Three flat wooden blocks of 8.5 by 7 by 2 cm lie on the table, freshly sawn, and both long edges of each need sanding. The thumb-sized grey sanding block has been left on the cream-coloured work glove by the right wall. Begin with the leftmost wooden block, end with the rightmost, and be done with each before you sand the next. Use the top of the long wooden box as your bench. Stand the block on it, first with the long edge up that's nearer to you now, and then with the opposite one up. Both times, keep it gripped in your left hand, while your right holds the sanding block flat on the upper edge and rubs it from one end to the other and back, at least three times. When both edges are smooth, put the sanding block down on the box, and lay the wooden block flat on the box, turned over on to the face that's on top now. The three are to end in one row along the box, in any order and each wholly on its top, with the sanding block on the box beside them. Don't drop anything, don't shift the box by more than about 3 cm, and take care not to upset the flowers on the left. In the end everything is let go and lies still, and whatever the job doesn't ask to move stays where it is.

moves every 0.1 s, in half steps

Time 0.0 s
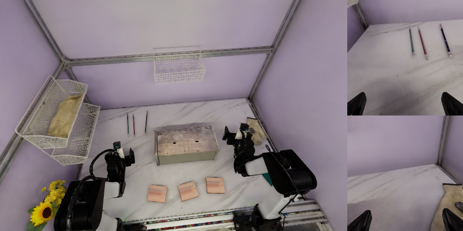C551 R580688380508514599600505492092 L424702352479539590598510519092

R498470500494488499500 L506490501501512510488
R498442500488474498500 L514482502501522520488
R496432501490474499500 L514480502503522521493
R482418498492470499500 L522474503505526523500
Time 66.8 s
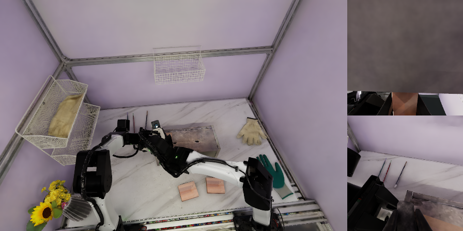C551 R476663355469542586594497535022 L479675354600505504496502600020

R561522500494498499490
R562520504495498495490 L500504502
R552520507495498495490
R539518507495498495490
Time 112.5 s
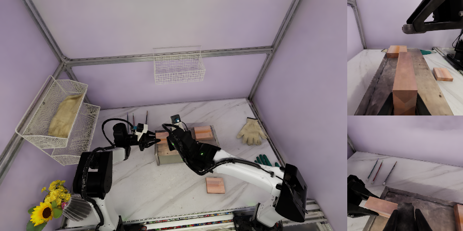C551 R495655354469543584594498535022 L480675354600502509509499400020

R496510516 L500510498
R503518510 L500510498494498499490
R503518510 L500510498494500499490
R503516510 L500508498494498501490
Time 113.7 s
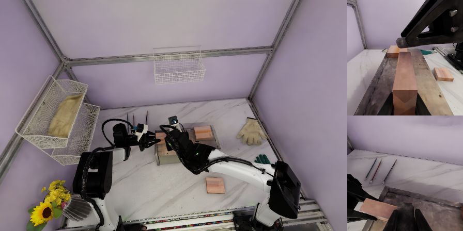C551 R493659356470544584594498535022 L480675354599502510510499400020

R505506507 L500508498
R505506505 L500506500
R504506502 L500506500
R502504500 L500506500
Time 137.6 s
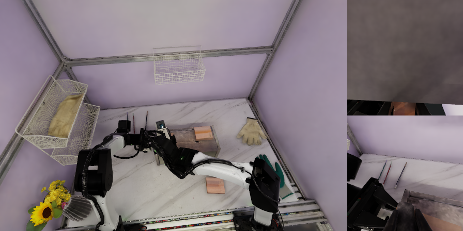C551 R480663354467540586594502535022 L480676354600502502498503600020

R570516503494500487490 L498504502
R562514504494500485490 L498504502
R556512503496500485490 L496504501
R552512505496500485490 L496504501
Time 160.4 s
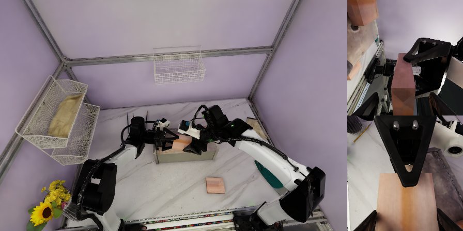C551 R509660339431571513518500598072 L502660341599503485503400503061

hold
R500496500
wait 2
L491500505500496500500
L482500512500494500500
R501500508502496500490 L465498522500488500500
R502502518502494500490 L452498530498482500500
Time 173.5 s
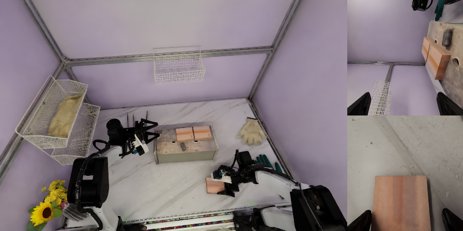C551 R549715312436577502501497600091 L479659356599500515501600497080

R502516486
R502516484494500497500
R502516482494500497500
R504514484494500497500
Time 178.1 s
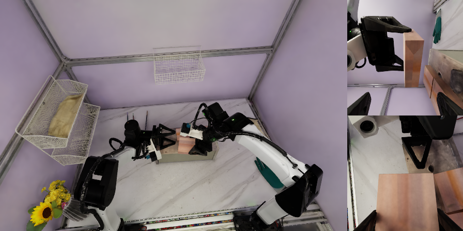C551 R514661336440580505511502599072 L499660345600500494500600498080

R488476515505506505490 L525496475498508500500
R490474513507504507490 L525496475498508500500
R490474513507502507490 L527498475496510499500
R491476511507502507490 L521498478496508501500
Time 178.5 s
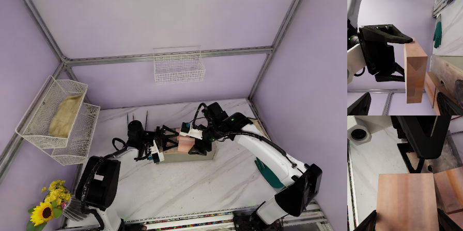C551 R514661336440580505512503599072 L503659343599500490500600499080

R491476511507502507490 L516500482496506501500
R491478511507502507490 L516500484496506501500
R491482509507500505490 L516498482498506500500
R493488505506500503490 L518496482498506500500
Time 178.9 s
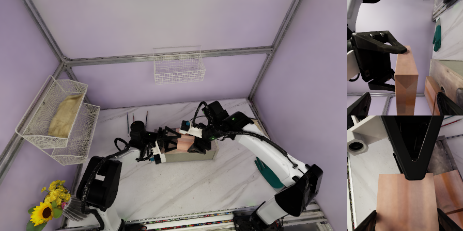C551 R513659338438578508513500599072 L505660341599500487500600498080

R496494501 L512496485
L507498491
L503498494
L503498494
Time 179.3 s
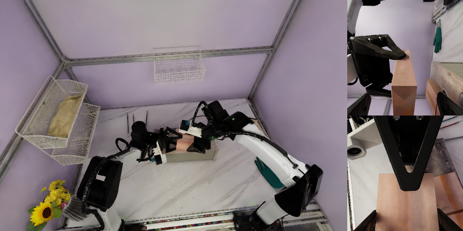C551 R512658338438578509513499599072 L506659340599500486500600499080

L503500494
L503500494
L503500494
L501500496
hold
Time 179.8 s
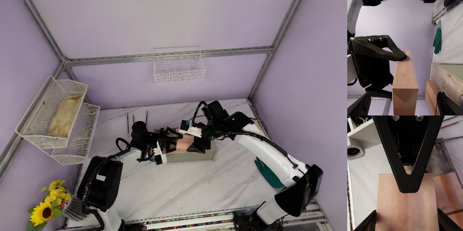C551 R513658338438578509513499599072 L506659340599500485500600497080

hold
hold
L498500498500500500460
L500500498500500500460
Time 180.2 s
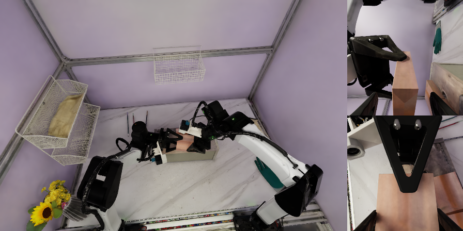C551 R512658338438578509513499599072 L506659340599500485500600497051

L500500498500500500460
L500498498500500500460
L500498498500500500468
L500500500500500500480
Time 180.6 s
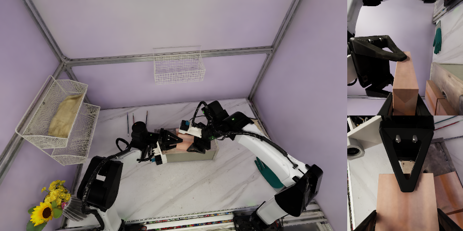C551 R513658338438578509513499599072 L506659339599500485500600497021

L500500500500500500480
L500500498500500500480
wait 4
R502500500500500500517
R502500500500500502517
R502498500500500502515
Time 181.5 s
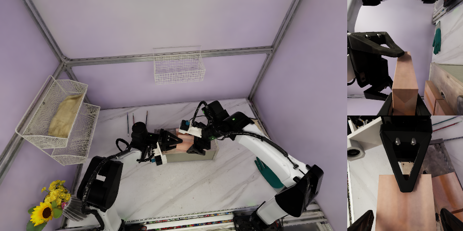C551 R512657338438578509513498599087 L506660339599500485500600496021

L500494502
R500508498 L500494502
R498510498 L500494502
R511506495 L491494507500496500490
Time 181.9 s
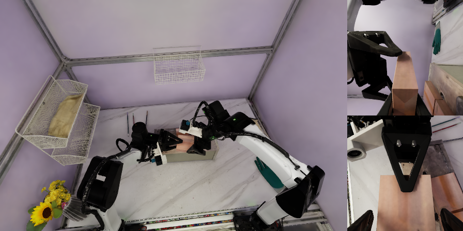C551 R513657338437577509513498599087 L506660339599500485500600496020

R521500495496502499500 L482496512498494500490
R543494493498506502500 L467498522492490501490
R562484492500510502500 L454500528488486500490
R554488491501518506500 L434504542484478502490
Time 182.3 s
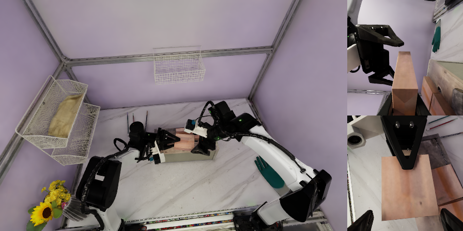C551 R519657338437577512518499598087 L502660342599500490499600491020

R535494494503526510500 L424506547480476501490
R508508499502532512500 L419508548478474501490
R494510515504540515500 L418508546474476501490
R487504525506538513500 L433508538478480499490
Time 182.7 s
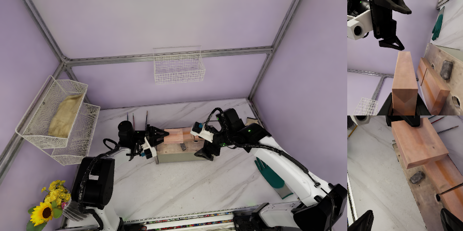C551 R522659335435574520530501595087 L490661350600500504501598481020

R482502530508542513500 L435510538476480499490
R481502536512546516500 L432514540476480499490
R484502534512542514500 L434516540478482499490
R481502538514548514500 L454514528440488492490
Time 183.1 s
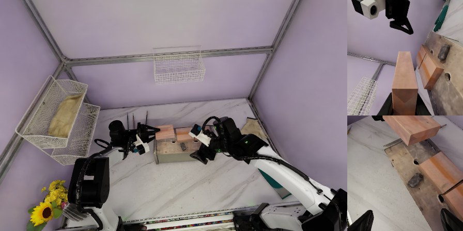C551 R519662336436570532545501589087 L480662355599500514504595470020

R478498544516554516500 L480512518403494488490
R474502543518560518500 L493512511373498482490
R476500545520564519500 L495512511359500480490
R480496550524566521500 L495510509351498479490
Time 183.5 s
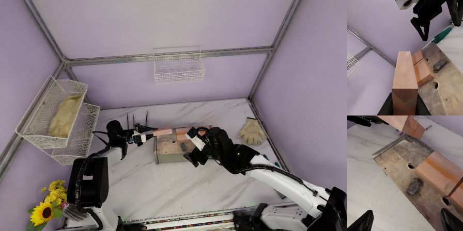C551 R514667336441566547562500578087 L478662356599501516512565425020

R481494552526568521500 L497510510347498479490
R483498554528570522500 L497518510383500483490
R483502556528572520500 L497522510423500488490
R485520557526572517500 L495536509453502492490
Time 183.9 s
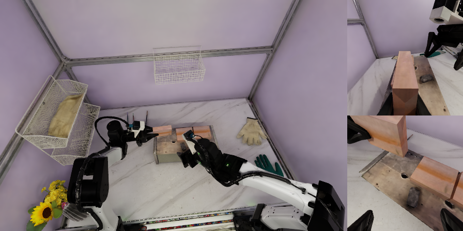C551 R508670339452556567580497560087 L478663356599501515515515402020

R489526555526570515500 L495550509468504496490
R500516548523556513500 L495546505478504497490
R507510543519544512500 L496538501486504498490
R511506538517532512500 L496532499492504499490
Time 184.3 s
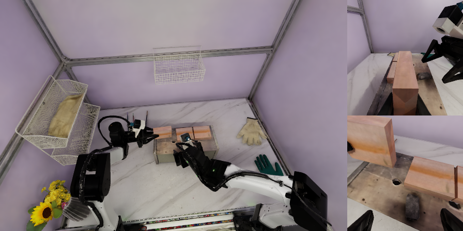C551 R506675344465550579591497542087 L478667357599501514514502401020

R508512531513524508500 L496532499494504499490
R505520525509518505500 L496534499494502499490
R503518521508516503500 L496532499
R504514519508514503500 L496530499496502499490
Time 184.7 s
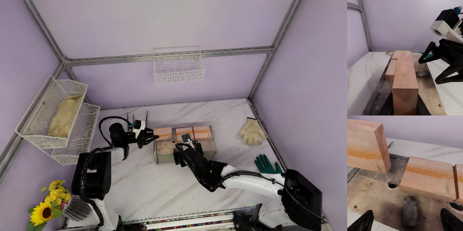C551 R506678346468547582592498538087 L478669356599501513513499401020

R504516519508514503500 L496528499
R506518519508514501500 L496528499498502500490
R506518517506514501500 L496528499
R506512515506512501500 L496526501
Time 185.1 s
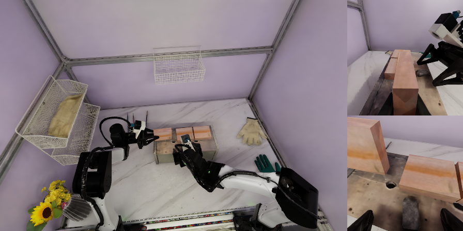C551 R506681347469546583593498537087 L478671356599501513513497401020

R506506513506512501500 L496522501
R506504513506510501500 L496520499
R506504513504510501500 L496520499
R507506511504510499500 L496520499
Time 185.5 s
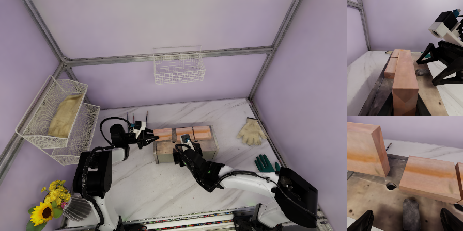C551 R506680347469545583593498536087 L478672356599501513513497401020

R509508511504510499500 L498518500
R507506509504510499500 L498510500
R505500507502506500500
R504498502
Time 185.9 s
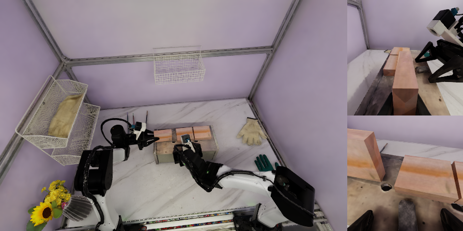C551 R507682348472545585595497532087 L478673356599501512512497401020

hold
hold
hold
hold
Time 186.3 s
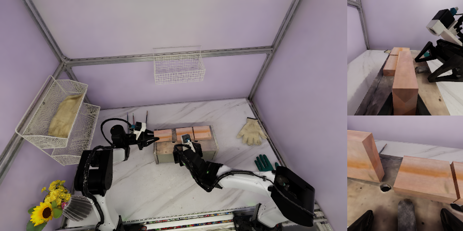C551 R507681348473544585595497532087 L478673356599501512512497401020

R498498500500500500460
R498498500500500500460
R498498500500500500460
R498498500500500500460
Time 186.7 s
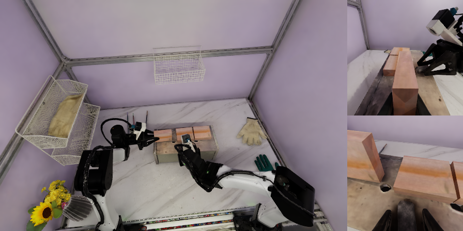C551 R507681348473544585595497532031 L478673356599501512512497401020

R498498500500500500460
R498498500500500500479
R498498500500500500479
R498498500500500500479
R500488498 L500506500
R501476496 L500512500
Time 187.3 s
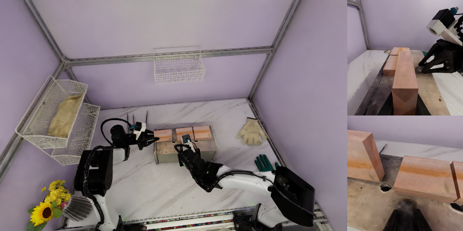C551 R507681348473545585595497532022 L478673356599501512512498401020

R503452492 L500516500
R503430488 L500516500
R508404487 L500514500
R510390487 L500512498
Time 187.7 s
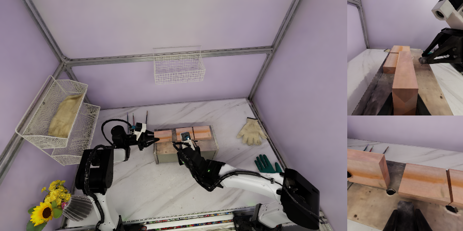C551 R506673347472544585595498532022 L478675356599501512512497401020

R513410490 L500510498
R497428506500500498490 L500510498
R481444522 L500510500
R465446536497498494490 L500510500
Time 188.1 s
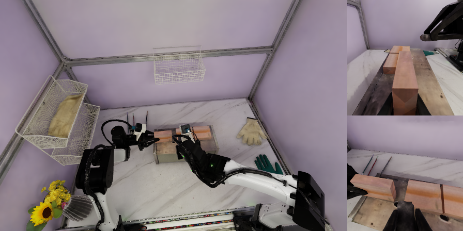C551 R503659348471542586595500532022 L478675356599501512512499401020

R452460546497498494490 L500510500
R454482549495496491490 L500510500494500499490
R458496543495494489490 L500508500494500499490
R465500536495494489490 L500508500492500499490
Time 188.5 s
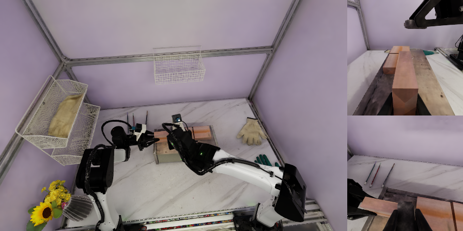C551 R495654356472542586595500531022 L478675356599500511511500401020

R479500522497494492490 L500508500492500499490
R488510515499494494490 L500508500492500499490
R493522509499494496490 L500508500494500499490
R493528511499496496490 L500508500494500499490
